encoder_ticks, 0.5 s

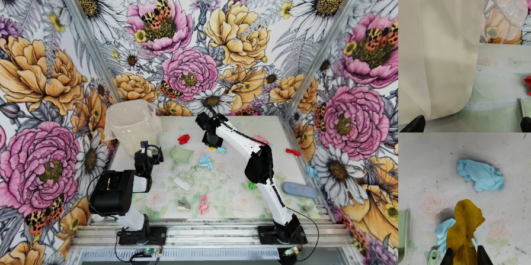R joints 39 138 138 -81 13 58, 412 -20 126, 25 -8 -97, -34 -94 -1, 23. L joints 2 92 20 56 -2 -2, 395 319 113, 96 6 -27, 6 -100 2, 94. Camera -128 56 880, 64 0 -77, 0 -100 -1
2488,3623,3619,1127,2191,2710,23,2071,3090,2274,2688,2027,2024,94

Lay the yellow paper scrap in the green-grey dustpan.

2516,3677,3705,1170,2111,2431,0,2071,3090,2274,2688,2027,2024,94
